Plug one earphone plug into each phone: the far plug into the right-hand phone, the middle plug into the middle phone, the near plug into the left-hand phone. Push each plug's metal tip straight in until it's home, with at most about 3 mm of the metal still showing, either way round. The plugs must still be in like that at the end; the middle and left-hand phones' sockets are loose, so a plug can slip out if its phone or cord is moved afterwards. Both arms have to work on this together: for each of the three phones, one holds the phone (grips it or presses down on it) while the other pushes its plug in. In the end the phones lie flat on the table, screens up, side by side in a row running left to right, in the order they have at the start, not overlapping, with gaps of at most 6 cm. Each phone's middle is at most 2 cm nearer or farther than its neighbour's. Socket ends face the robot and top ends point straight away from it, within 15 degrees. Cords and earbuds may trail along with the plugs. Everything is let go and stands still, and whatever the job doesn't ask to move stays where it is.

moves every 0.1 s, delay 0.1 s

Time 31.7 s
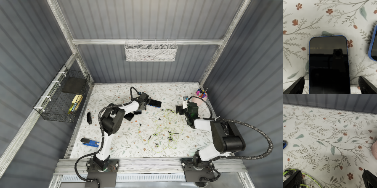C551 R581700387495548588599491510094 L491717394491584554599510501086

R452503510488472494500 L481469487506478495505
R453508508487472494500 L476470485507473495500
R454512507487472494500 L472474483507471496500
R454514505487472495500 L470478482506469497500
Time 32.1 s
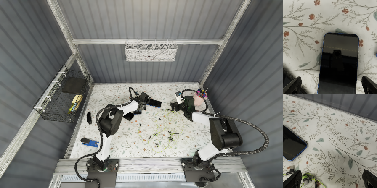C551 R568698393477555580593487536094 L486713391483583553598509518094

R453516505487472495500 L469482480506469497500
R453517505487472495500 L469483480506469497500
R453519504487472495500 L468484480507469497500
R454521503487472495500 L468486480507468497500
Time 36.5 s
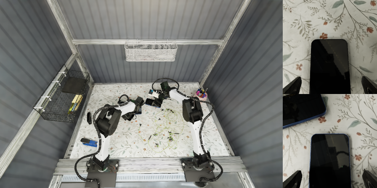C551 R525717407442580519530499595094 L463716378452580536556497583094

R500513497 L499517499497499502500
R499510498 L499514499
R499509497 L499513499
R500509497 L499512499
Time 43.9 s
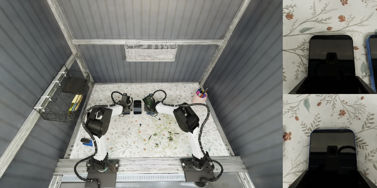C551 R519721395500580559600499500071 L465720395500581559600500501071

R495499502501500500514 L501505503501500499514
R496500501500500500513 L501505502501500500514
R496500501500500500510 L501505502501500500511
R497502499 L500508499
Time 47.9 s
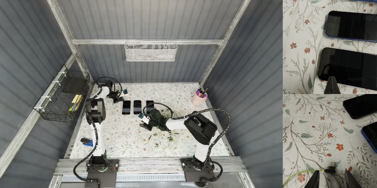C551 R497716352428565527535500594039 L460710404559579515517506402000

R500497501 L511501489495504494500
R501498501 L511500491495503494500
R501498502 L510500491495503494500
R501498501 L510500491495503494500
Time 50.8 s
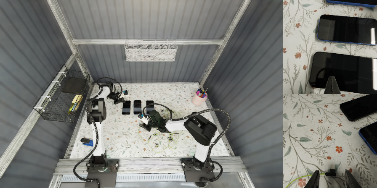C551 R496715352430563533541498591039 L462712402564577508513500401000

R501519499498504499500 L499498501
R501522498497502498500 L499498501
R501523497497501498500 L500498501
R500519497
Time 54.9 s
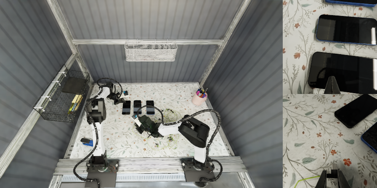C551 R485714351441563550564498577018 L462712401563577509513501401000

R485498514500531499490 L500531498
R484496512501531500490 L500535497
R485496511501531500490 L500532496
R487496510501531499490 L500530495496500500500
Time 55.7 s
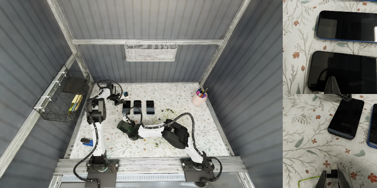C551 R467714355473562573594500535018 L462715402563577511513504401000

R498509509501527495490 L500523494495500500500
R503516510502524494490 L500517495496500500500
R510520510501520493490 L500507497
R514514511501514493490 L500507497
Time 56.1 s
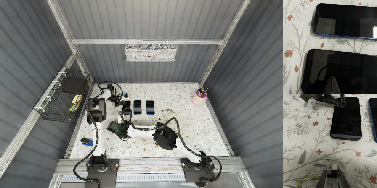C551 R460717358489562577599502512018 L462720401564577509513502401000

R516505512502509494490 L500507497
R515496514502505495490 L500507497
R511495514503504496490 L500507497
R510495517503503496490 L500507497
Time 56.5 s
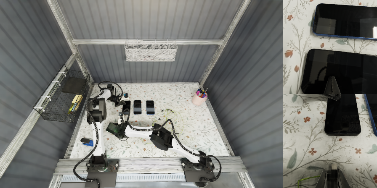C551 R461721359496563577600499506018 L462720401564577509513502401000

R509495518503503496490 L500507497
R508496518503503496490 L500507497
R506496517502502497490 L500507497
R506496513502502496490 L500507497
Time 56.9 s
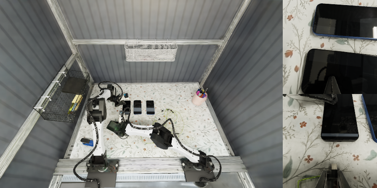C551 R462721363497563578600499504018 L462720401564577509513502401000

R506496510502501496490 L500507497
R506496508502501496490 L500507497
R506497506502501496490 L500507497
R506497506502501497490 L500507497
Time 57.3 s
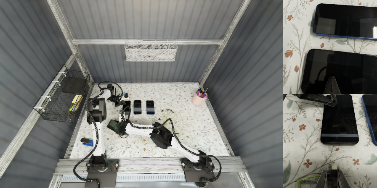C551 R462721364497563578600499504018 L462720401564577509513502401000

R506497506502502497490 L500507497
R506497506502502497490 L500507497
R505497505502502498490 L500507497
R504498503 L500507497
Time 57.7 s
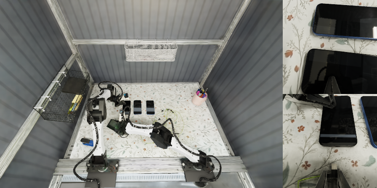C551 R463720365499562578600498504018 L462720401564577509513502401000

R502499501 L500506497
L500506497
L500507497
L500507497
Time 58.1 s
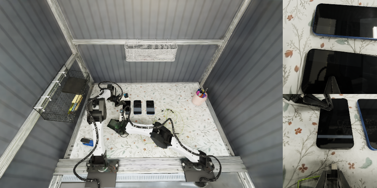C551 R464720366500561579600496503018 L462720401564577509513502401000

L500507497
L500507497
R499501502499500502490 L500506497
R500501505499501505490 L500507497
R500501506499501506490 L500506497
R500502508499501505490 L500507497
R500502507498500504490 L500507497
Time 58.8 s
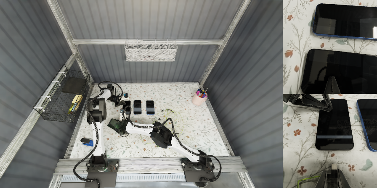C551 R464720367500561579600497502018 L462720401564577509513502401000

R498500506498499504490 L500506497
R497500504498499504490 L500507497
R496501502498498503490 L500506497
R496501501498498503490 L500506497
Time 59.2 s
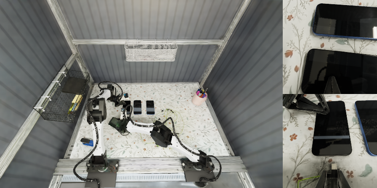C551 R465720369501561580600499500018 L462720401564577509513502401000

R496501500498498503490 L500506498
R497501500498499503490 L500506498
R497502500498499503490 L500506498
R497502500498499503490 L500506498
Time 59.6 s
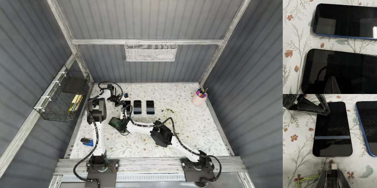C551 R465720370500561580600499501018 L462720401564577509513502401000

R498502500498499502490 L500506498
L500506498
L500506498
L500506498
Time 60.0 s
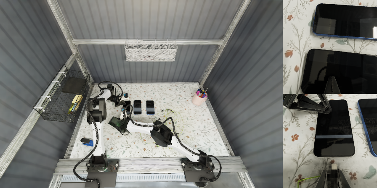C551 R464721370499562579600501501018 L462720401564577509513502401000

L500506498
R500499500 L500506498
R500499501 L500506498
R500499502 L500506498
R500499503 L500506498
R500499504 L500506498
R500499504 L500506498
R500499504 L500506498
R500499504 L500506498
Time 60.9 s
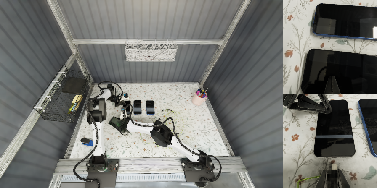C551 R464721370498562579600501502018 L462720401564577509513502401000

R500499504 L500506498
R500499504 L500506498
R500499504 L500506498
R500499503 L500506498
R501499502 L500506498
L500506498
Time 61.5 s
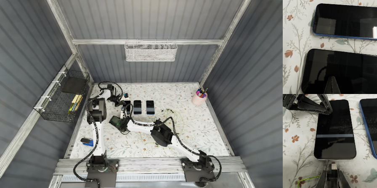C551 R464721371497563578600502502018 L462720401564577509513502401000

L500506498
R499499498 L500506498
R499499498 L500506498
R499499498 L500506498
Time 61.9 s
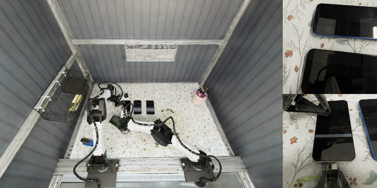C551 R464721372498563578600502502018 L462720401564577509513502401000

L500506498
L500506498
L500506498
L500506498
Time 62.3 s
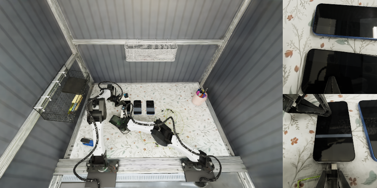C551 R464720372498563578600502501018 L462720401564577509513502401000

R500501501 L500506498
L500506498
R499501500 L500506498
R500501500 L500506498
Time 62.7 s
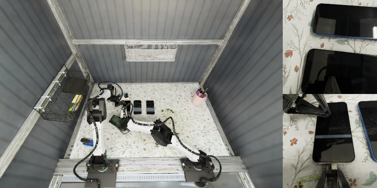C551 R464721372499562578600501501018 L462720401564577509513502401000

L500506498
L500506498
L500506498
L500506498
L500506498
L500506498
L500506498
L500506498
L500506498
R499500501 L500506498
L500506498
R499500501 L500506498
R499500502 L500506498
L500506498
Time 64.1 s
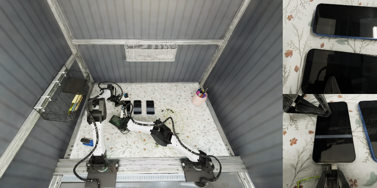C551 R464721372499562578600501501018 L462720401564577509513502401000

L500506498
L500506498
L500506498
L500506498
L500506498
L500506498
L500506498
L500506498
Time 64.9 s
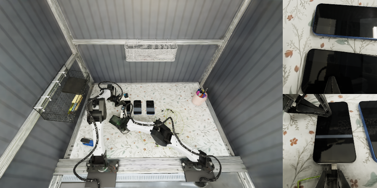C551 R464721372499562578600501501018 L462720401564577509513502401000

L500506498
R499499501 L500506498
R500499502 L500506498
R500499502 L500506498
R499499502 L500506498
R499500503 L500506498
R499499504 L500506498
R499499506 L500506498
R499499507 L500506498
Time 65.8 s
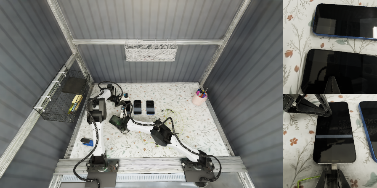C551 R464721372499562578600500501018 L462720401564577509513502401000

R498499509 L500506498
R499500511 L500506498
R499500511 L500506498
R499500511500501503490 L500506497
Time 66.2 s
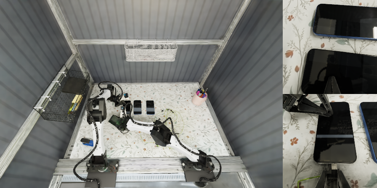C551 R464721372499562578600498502018 L462720401564576510513502401000

R499500510500501503490 L500506497
R500500510500501503490 L500506497
R501500510500501503490 L499506496
R501500510500501503490 L499506496
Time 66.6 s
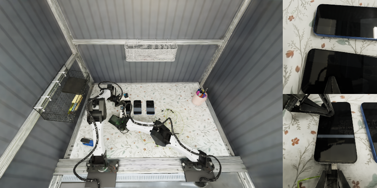C551 R463721373499562578600498503018 L462720401564576510513502401000

R501500509500501503490 L500506496
R501500509500501503490 L500506496
R501500506500501503490 L499506496
R502500503 L500506496
R502499500 L500506496
R502499500 L500506496
R503499500 L499506496
R504499500 L499506496
R505499501 L500506496
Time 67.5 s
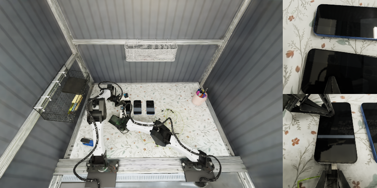C551 R463721373499562579600499503018 L462720401564576510513502401000

R505499501 L500506496
R505499501 L499506496
R505499501 L499506496
R505499501 L499506496
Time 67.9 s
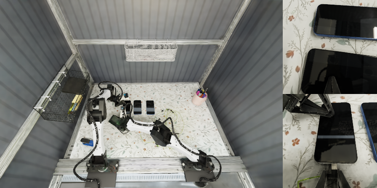C551 R463721373498561579600500503018 L462720401564576510513502401000

R505499501 L499506496
R505499501 L500506496
R505499501 L500506496
R505499501 L500506496
R505499501 L499506496
R503498500 L499506496
R502498499 L499506496
R503498499 L500506496
R504498500 L500506496
R504498500 L499506496
R505497501 L499506496
R505497501 L499506496
R505497501 L500506496
R505497501 L500506496
R505497501 L499506496
R505497501 L499506496
R505498501 L500506496
R505498501 L499506496
R505498501 L499506496
R503498500 L500506496
R502498499499500500490 L500506496
R503498499 L499506496
R504497499 L499506496
R504497500 L499506496
R505497500 L500506496
R505497500 L499506496
R505497500 L499506496
R505497500 L499506496
R505497500 L499506496
R505497500 L499506496
R505497500 L500506496
R505497500 L499506496
R505497500 L499506496
R507496502500501500490 L499506496
R510495504500502499490 L499506496
R512494505501503498490 L499506496
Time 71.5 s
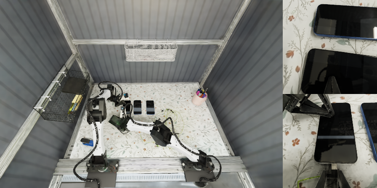C551 R463721373498561579600500503018 L462720401564576510513502401000

R514493506501504497490 L499506496
R515493507501504497490 L499506496
R517491508502504496490 L499506496
R519490510502505496490 L499506496
R520491510502505495490 L499506496
R519491510502505496490 L500506496
R519491509502505496490 L499506496
R519490510502505496490 L499506496
R519490510502505496490 L499506496
R519491509502505496490 L499506496
R519491509502505496490 L499506496
R517491508502505496490 L499506496
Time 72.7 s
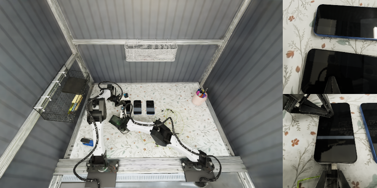C551 R464721373499561579600499502018 L462720402564576510513502401000

R512491507502503497490 L499506496
R508491505502503499490 L499506495497500502500
R506492505502502500490 L499506494497500502500
R505492504 L499506494497500502500
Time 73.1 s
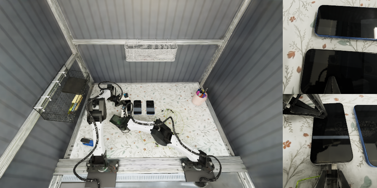C551 R467721374502561579600496500018 L463720402565576511513503401000

R503492503 L499506494497500502500
R499493502 L499505494497500502500
R497494501 L499505493497500502500
R496494500 L499505494496500502500
